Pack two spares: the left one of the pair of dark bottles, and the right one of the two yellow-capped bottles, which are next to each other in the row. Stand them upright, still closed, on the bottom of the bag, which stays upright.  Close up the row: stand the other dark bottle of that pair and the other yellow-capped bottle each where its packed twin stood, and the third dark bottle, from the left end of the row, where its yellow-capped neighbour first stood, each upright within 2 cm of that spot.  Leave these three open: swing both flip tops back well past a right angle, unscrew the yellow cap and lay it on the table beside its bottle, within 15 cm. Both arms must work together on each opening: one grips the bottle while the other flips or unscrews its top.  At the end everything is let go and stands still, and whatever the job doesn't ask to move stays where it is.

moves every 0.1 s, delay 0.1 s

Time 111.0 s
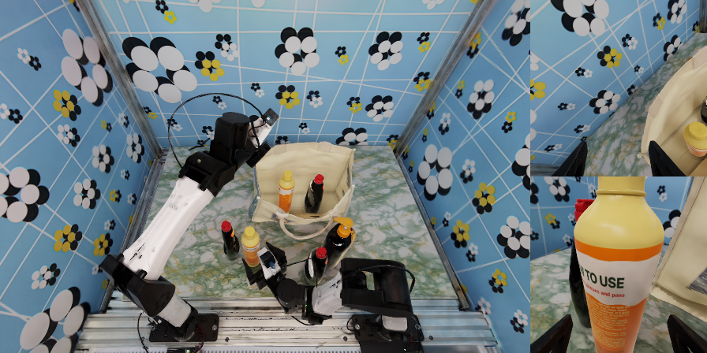C552 R490695331443509582582499558087 L494619384536540584570548447056

R485499514500499500500 L504508461501519518500
R490499509 L504512460501519518500
R493499505 L506515460500520518500
R495500502500499499460 L506518461499520518500
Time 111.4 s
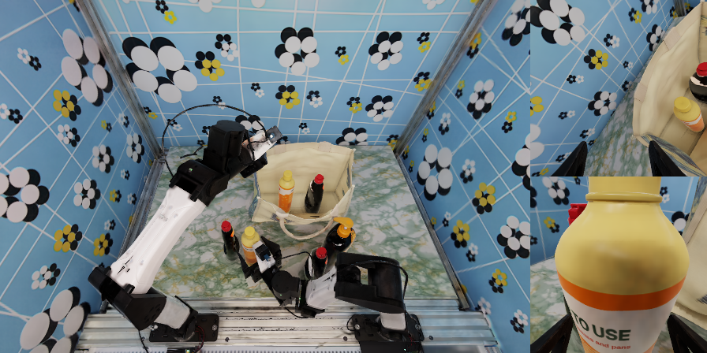C552 R487695334442508581581500558087 L494621375542544579552560439056

R496500502500500499460 L505518462499520518500
R496500502500500499460 L505519461499520518500
R497499503500500500460 L504519460499520518500
R497499502500500500460 L503519460499520518500
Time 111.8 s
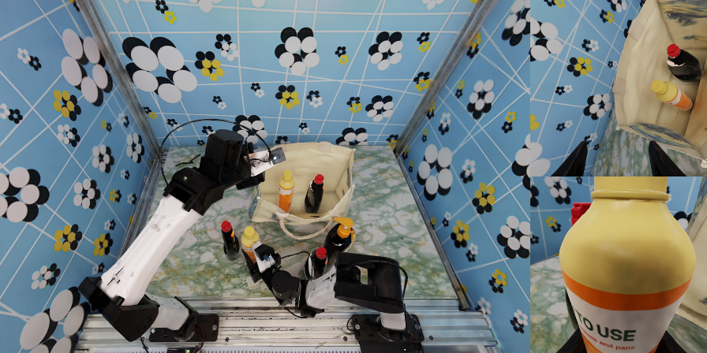C552 R487695334442509581581499559047 L496626366548551571530567432056

R498499502500500500460 L502519460499520518500
R499499501500500500460 L501520460499519518500
R500499501500500500460 L501521460499520518500
R500490500 L500522460499520518500
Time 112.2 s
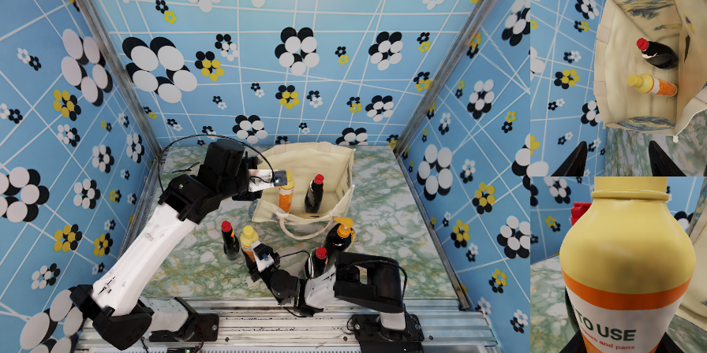C552 R486695335442509581581499559045 L497630357550558564506571430056

R500480500 L499522460499520518500
R513475493504498496490 L498521461499519517500
R525470485509495493490 L498521462499518517500
R526470485510496496490 L497517470498514513500
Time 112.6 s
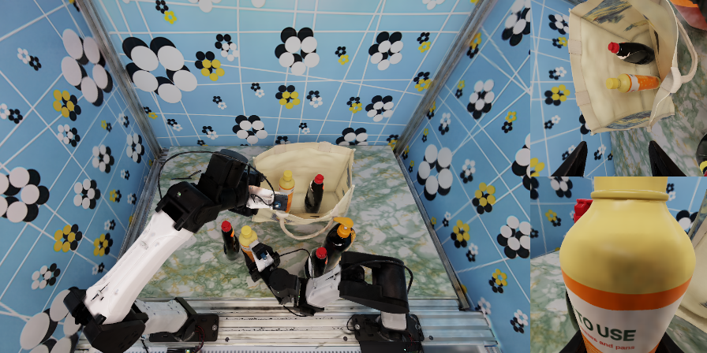C552 R487694334441513580580494560045 L498635348551566556482571432056

R526473485512496496490 L496518470498515513500
R524475484513495496490 L495519468498515514500
R526477482514495494490 L496521463498518516500
R524479483515495493490 L495520461499519517500
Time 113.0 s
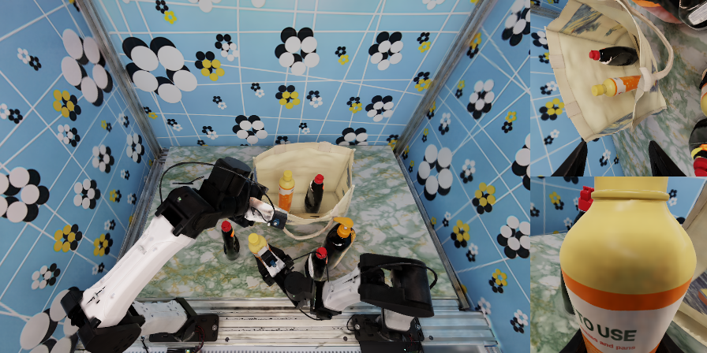C552 R497694331439516578574477563045 L498639341550571549465569436056

R519481485513496495490 L493521463499519518500
R517482487511496497490 L491522463499518518500
R512481490508498501490 L490523464499518518500
R507480493505499504490 L489523464499518518500
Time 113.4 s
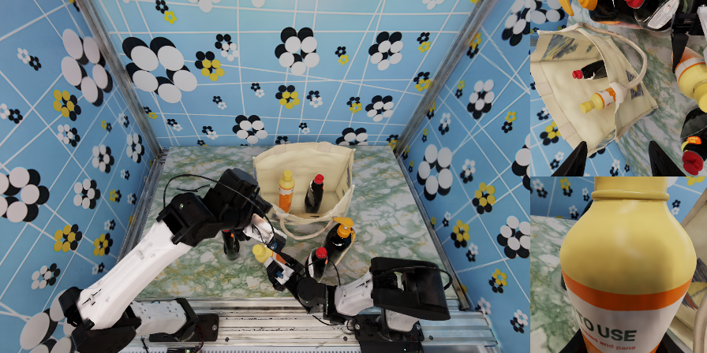C552 R503695327437517576567461564045 L499643332548578541444563446056

R503479496504500507490 L488522466499518519500
R502479497503500508490 L487521467499518518500
R502479497503500509490 L487517475499513515500
R502479497502501509490 L487517476499511514500
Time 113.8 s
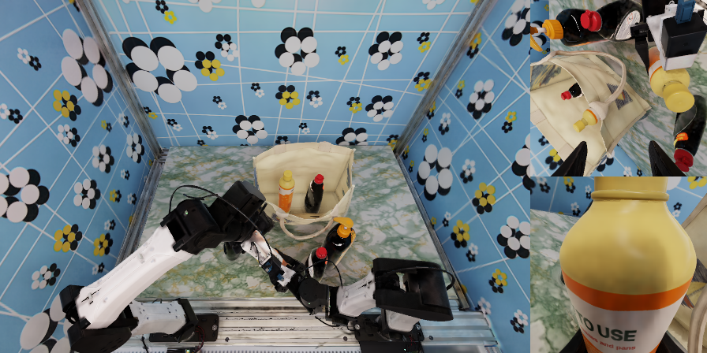C552 R504695326437517576565458564045 L499648324543584534428555458056

R501479497502501509490 L487515477499511513500
R500479499502501509490 L488515477499511513500
R499480501501501509490 L487512481498508511500
R499482502501501508490 L488511483498507509500
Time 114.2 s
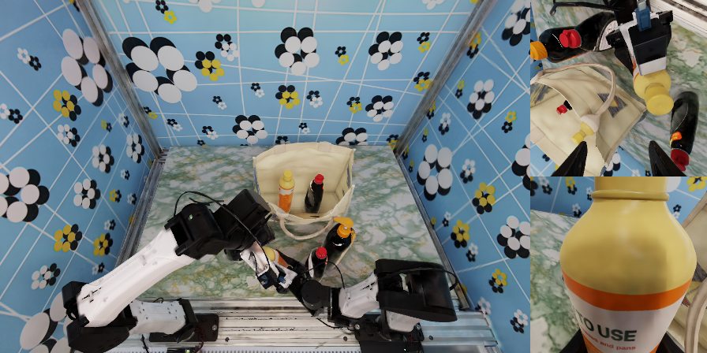C552 R504694325436516575565458564045 L499651319539587531419548467056

R499485501501501507490 L490511484498506509500
R499490501501501506490 L491511483498507508500
R498494501500500504490 L491511483498507508500
R498497500 L491511484498506508500
